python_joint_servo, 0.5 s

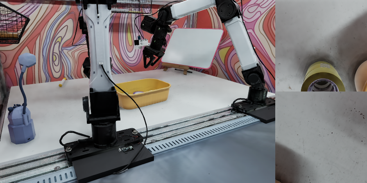R joints 30 118 101 -54 0 0, 411 -65 118, 30 17 -94, 50 -87 0, 58. L joints -13 93 64 -42 5 15, 342 208 91, 29 -16 -94, -48 -88 0, 56. Camera -461 437 320, 85 -42 -32, -45 -89 0
right.servo_j([0.527, 2.051, 1.763, -0.939, -0.006, -0.002])
right.gripper.move(0.058)
left.servo_j([-0.230, 1.617, 1.114, -0.732, 0.087, 0.264])
left.gripper.move(0.056)

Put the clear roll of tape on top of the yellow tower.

right.gripper.move(0.056)
left.servo_j([-0.213, 1.442, 1.074, -1.057, 0.007, 0.063])
left.gripper.move(0.073)
